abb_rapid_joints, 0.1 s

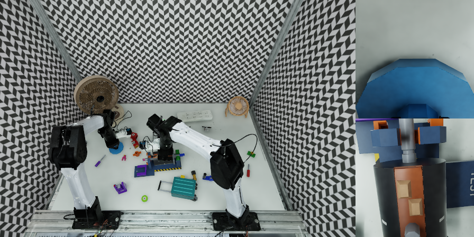R joints 48 113 101 -66 -3 -46, 278 21 138, 9 18 -98, 99 8 10, 91. L joints 2 117 80 -53 -1 62, 373 318 29, 0 1 -100, -87 -50 0, 26. Camera -114 -60 871, 64 1 -77, 1 -100 -1
T_ROB_R: MoveAbsJ [48.1,113.0,101.0,-65.6,-2.8,-46.3], vmax, fine, tool0;
T_ROB_R: g_MoveTo 91.3;
T_ROB_L: MoveAbsJ [1.7,116.9,80.0,-52.6,-1.1,62.0], vmax, fine, tool0;
T_ROB_L: g_MoveTo 26.3;

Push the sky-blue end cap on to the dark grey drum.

T_ROB_R: MoveAbsJ [49.1,115.1,102.5,-67.5,-1.4,-47.5], vmax, fine, tool0;
T_ROB_R: g_MoveTo 91.8;
T_ROB_L: g_MoveTo 13.2;
